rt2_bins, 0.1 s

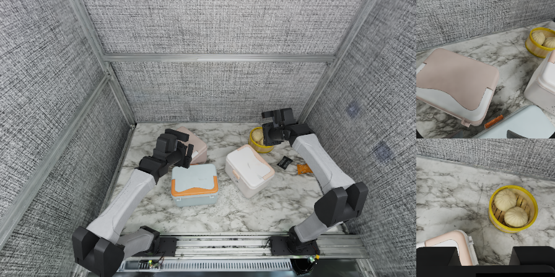R 398 -220 229, 64 13 -76, 21 -98 1, 18. L 314 170 229, 73 -34 -60, -40 -92 4, 61. Camera -121 66 900, 63 -1 -77, -1 -100 0

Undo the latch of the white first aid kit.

0 132 135 126 127 132 133 232 125 118 127 128 128 120 40
